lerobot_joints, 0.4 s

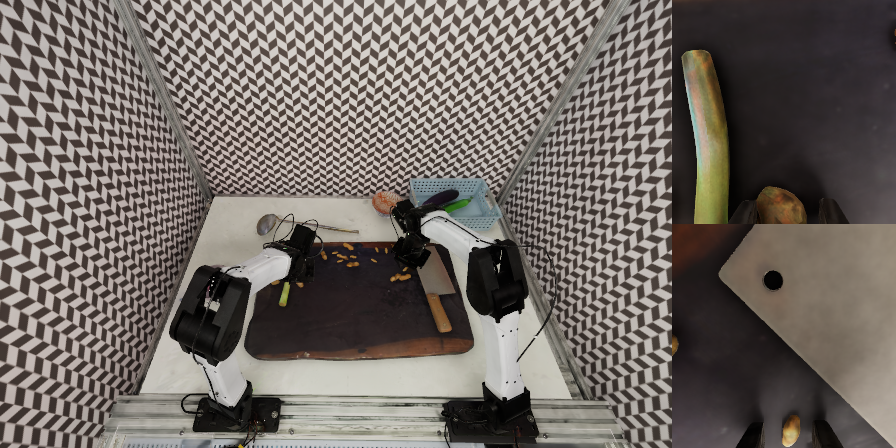R joints 22 127 103 -66 0 56, 399 -147 47, 0 0 -100, -57 -82 0, 28. L joints -22 101 62 -30 -8 -19, 367 185 49, 37 -1 -93, -2 -100 0, 34. Camera -101 74 865, 63 0 -77, 1 -100 1
{"right_j1.pos": 21.6, "right_j2.pos": 127.0, "right_j3.pos": 103.3, "right_j4.pos": -65.5, "right_j5.pos": 0.1, "right_j6.pos": 56.2, "right_grip.pos": 29, "left_j1.pos": -21.7, "left_j2.pos": 100.9, "left_j3.pos": 61.8, "left_j4.pos": -29.6, "left_j5.pos": -7.7, "left_j6.pos": -19.3, "left_grip.pos": 35}

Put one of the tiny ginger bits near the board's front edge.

{"right_j1.pos": 21.6, "right_j2.pos": 127.1, "right_j3.pos": 103.1, "right_j4.pos": -65.2, "right_j5.pos": 0.1, "right_j6.pos": 56.2, "right_grip.pos": 28, "left_j1.pos": -21.7, "left_j2.pos": 100.9, "left_j3.pos": 61.8, "left_j4.pos": -29.6, "left_j5.pos": -7.7, "left_j6.pos": -19.3, "left_grip.pos": 34}
